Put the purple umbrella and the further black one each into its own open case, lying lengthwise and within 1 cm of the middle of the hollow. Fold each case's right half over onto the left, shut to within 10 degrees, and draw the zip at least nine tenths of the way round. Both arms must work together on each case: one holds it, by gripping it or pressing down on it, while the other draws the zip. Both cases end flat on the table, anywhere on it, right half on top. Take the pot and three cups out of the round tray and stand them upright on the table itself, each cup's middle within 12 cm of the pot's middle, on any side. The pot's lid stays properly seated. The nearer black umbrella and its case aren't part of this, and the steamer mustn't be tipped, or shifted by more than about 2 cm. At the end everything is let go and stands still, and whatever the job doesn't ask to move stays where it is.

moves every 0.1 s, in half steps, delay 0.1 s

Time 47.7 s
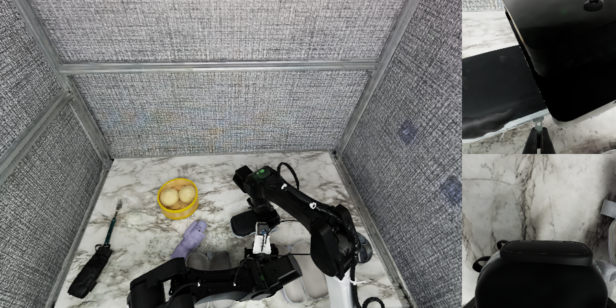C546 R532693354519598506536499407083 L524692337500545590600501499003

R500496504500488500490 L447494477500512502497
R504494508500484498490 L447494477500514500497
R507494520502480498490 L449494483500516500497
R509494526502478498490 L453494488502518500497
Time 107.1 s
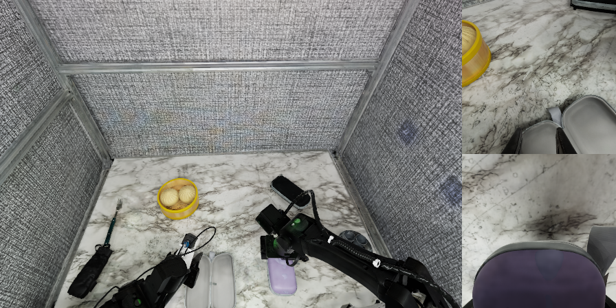C546 R541696326502598518600499496083 L476686323536553577590504456029

R492474542510540500490 L547452516517464485500
R494476544508544498490 L547458514517462485500
R494476540508538498490 L546460510515468487500
R494476542508542498490 L548464506515468487500
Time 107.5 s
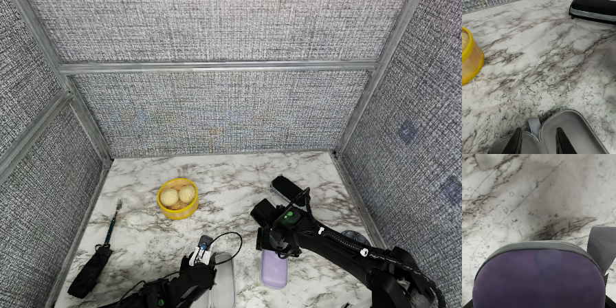C546 R539696331505598518598499478083 L487685321530551581593504463029

R498476540508546498490 L550464504513464489500
R498476536508538498490 L542470506512468491500
R498476538508542496490 L546478500510470492500
R498476538508544496490 L542482500510468496500
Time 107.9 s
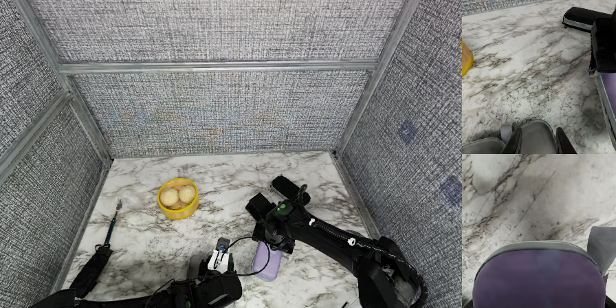C546 R537696335508598517592499461083 L498683320524549584596501471029

R498476536508538496490 L536484502510472498500
R498478538508542496490 L542484496510474498500
R500478538506546496490 L538486496510472498500
R498478544506552494490 L546488500510472500500
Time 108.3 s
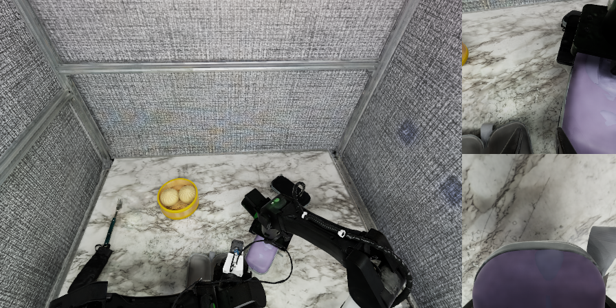C546 R536696339512598516584499445083 L508683319518548586598500480029

R498478546506556494490 L544490502510476500500
R500478542506558494490 L527496515510478502500
R502478540504558494490 L523498525512480503500
R504478536504556494490 L520502535512484505500
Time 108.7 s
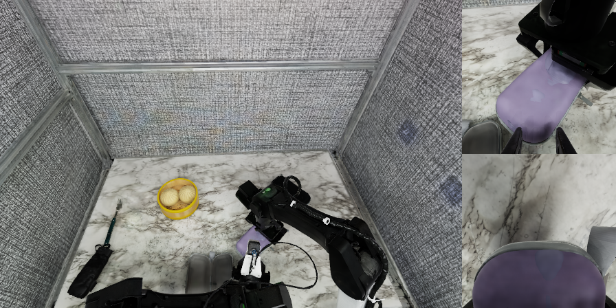C546 R533696345515598513568499426083 L518683318512549587599499487029

R507480530504550492490 L516502539512488505500
R509480522502544492490 L510500541512490503500
R511480513502530492490 L502492534512490503500
R511480513502526492490 L506490532512492501500
